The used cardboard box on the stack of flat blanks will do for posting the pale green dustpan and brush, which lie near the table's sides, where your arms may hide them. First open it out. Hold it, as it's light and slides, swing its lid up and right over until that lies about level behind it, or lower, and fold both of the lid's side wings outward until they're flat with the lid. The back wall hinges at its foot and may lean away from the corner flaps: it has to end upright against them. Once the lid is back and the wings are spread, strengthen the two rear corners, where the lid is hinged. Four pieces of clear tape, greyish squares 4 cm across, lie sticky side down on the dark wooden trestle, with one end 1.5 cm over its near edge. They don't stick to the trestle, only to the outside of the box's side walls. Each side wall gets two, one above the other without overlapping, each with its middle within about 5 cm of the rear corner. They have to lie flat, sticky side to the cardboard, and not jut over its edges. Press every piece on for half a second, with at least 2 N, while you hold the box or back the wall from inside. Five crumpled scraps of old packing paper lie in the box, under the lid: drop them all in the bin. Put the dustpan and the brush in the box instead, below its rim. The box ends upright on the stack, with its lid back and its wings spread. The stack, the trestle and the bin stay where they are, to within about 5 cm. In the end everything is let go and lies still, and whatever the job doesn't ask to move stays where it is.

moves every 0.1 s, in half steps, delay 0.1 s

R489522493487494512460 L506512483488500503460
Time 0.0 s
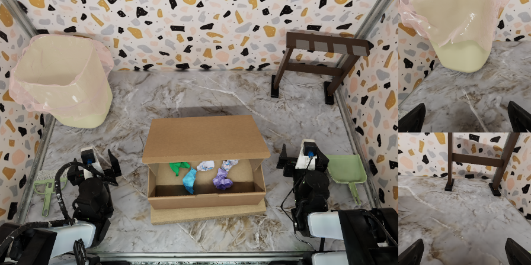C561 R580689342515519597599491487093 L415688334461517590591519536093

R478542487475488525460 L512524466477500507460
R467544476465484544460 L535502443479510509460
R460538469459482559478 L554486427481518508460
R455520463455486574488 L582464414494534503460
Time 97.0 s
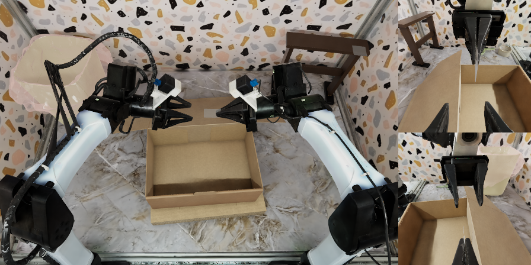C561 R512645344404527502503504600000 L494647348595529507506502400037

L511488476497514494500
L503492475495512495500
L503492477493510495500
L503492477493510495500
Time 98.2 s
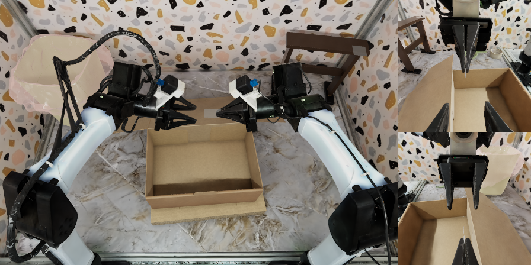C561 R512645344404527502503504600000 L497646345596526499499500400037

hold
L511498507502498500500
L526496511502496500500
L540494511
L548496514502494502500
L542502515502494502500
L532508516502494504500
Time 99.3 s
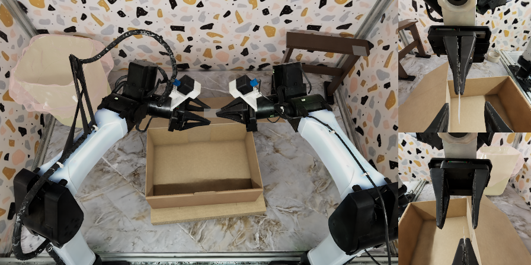C561 R512645345404527502503504600000 L506645343597526496496499400037

L500508518502492502500
L500510518502492502500
L500510514502494502500
L499510510
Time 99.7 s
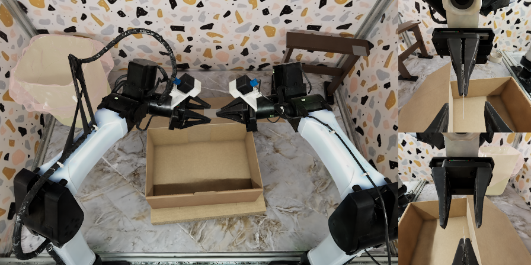C561 R512645345404527502503504600000 L506644345597526498498501400037

L498510504
L498510502
L500508498
L500508498
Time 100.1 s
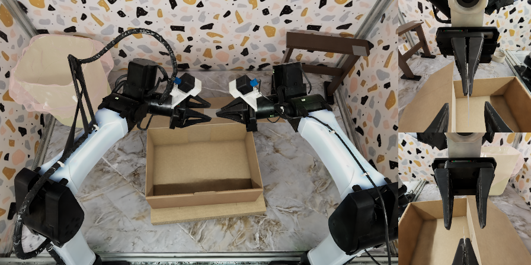C561 R512645345404527502503504600000 L506645346597526500499502400037

L500506498
hold
hold
hold
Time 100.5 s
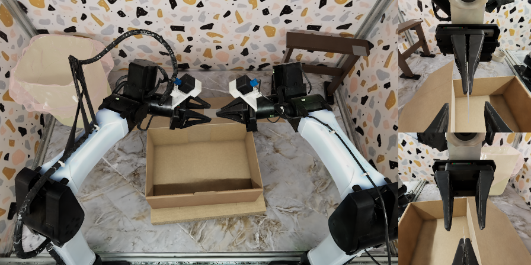C561 R512645345404527502503504600000 L506645346596526500499501400037

L500500498498500500463
L500500498498500500463
L500500498498500500485
hold
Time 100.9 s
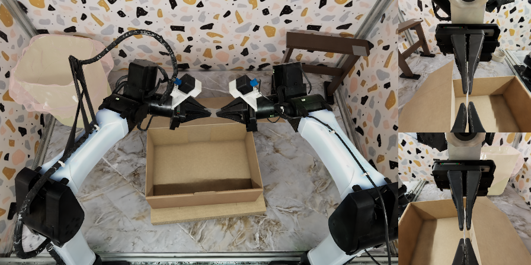C561 R512645345404527502503504600000 L506645346596526500499501400002

hold
hold
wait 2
R500500500500500500520
R500500500500500500520
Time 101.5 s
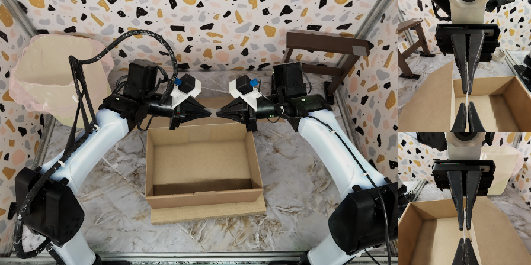C561 R512645345404527502503504600003 L506646346596526500499501400002

R500500500500500500514
hold
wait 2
R519504492500498500500 L483500496500502500500
R536510484498496498500 L467500494502504500500
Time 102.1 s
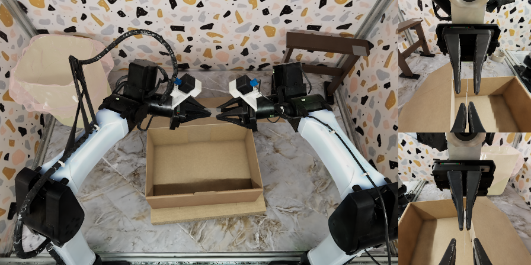C561 R512645344404528502503504600019 L506646346596527499499500400002

R563512490503500492500 L441498499504496500500
R587510502508506487500 L418490508508486499500
R606510528521520473540 L389482501508464497500
R616520546527532460540 L372468491513446494500
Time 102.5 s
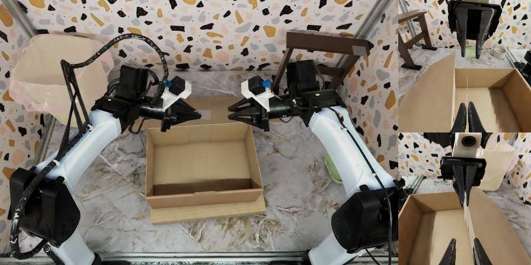C561 R522644345405532506506499600029 L497650347596529503505496400002

R628520561536542449540 L354468477516430496500
R637508568543548442530 L347468480518420498500
R643490569551550439520 L341478483516416500500
R648478573555552439506 L339490483512414501500
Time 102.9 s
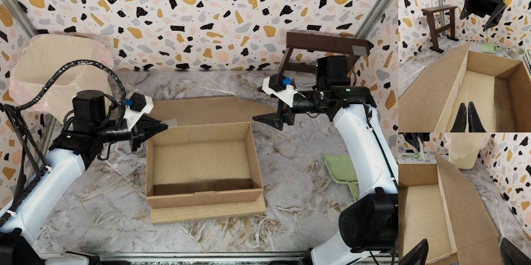C561 R542647355418548532525480595085 L474652338589529534537496407002

R650474577559554438500 L347492488512420501500
R655476580559554438500 L358492489514424502500
R657480580557556439500 L387502499521436504500
R657480582557558439500 L410514505525446503500
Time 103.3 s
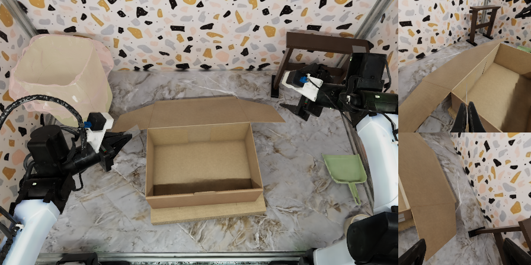C561 R564643365446555563537448577088 L451654333568529567570498429002

R659472580557558439500 L452540516527462503500
R660460575561560438500 L479554525527474503500
R662448571563560438500 L501558528525484503500
R661440565567560438500 L512552531524490501500
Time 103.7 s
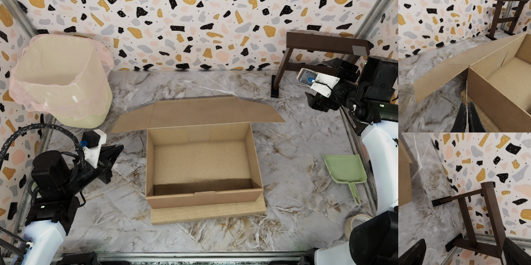C561 R586644375480550585536424553088 L444669331556529578581499442002

R657436562565560438500 L515530544522492501500
R654440558563560440500 L517512554520494502500
R642458555556554445500 L515488555518494502500
R631480549547550452500 L510480547516496502500
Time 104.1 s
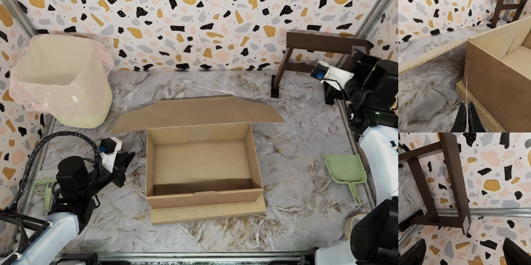C561 R606639384514527595522405524088 L449684334556533576581497442002

R609490539538542461500 L503466538518496502500
R588488530532534468500 L498456534520496502500
R563490519525524477500 L496448531522496501500
R546494513518518484500 L495448529522496501500
